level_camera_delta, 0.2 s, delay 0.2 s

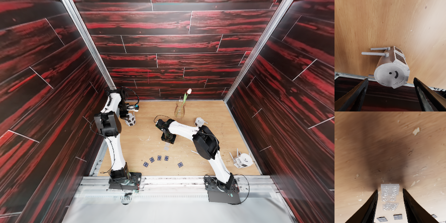R 8 780 320, 1 100 -1, 94 -1 -34, 51. L -344 684 514, 0 100 2, 23 2 -97, 93. Camera 795, 0 78 63, 100 1 0

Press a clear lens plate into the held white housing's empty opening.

R500500500500500500501 L501484496497500499501
